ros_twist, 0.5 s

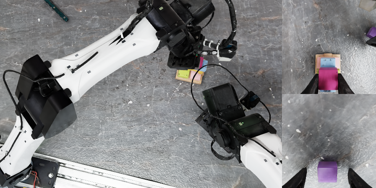R 232 -194 19, 15 -8 -99, -52 -85 0, 70. L 377 -89 96, 0 -50 -87, -100 0 1, 29. Camera 141 0 755, 17 4 -98, 23 -97 0

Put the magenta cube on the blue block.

right_twist: {linear: {x: 0.000, y: 0.000, z: -0.001}, angular: {x: 0.00, y: 0.00, z: 0.00}}
right_gripper: {position: 0.022}
left_twist: {linear: {x: 0.001, y: 0.001, z: 0.000}, angular: {x: -0.01, y: 0.00, z: -0.01}}
left_gripper: {position: 0.051}
